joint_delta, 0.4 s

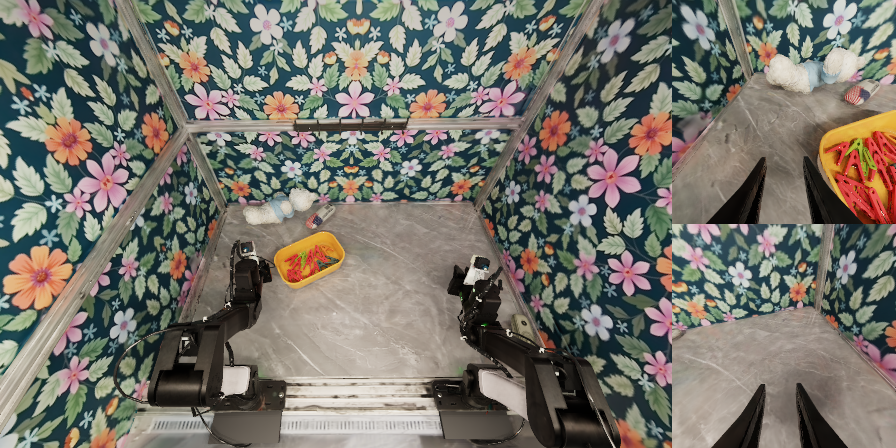R joints -3 66 9 41 6 8, 328 -340 134, 94 -15 -29, -19 -98 -11, 32. L joints -1 78 23 32 -11 -4, 373 335 124, 89 19 -41, 20 -98 -3, 36. Camera -109 54 904, 63 1 -77, 0 -100 -1

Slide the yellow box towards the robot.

R519429543314497503499 L480477572320476449499
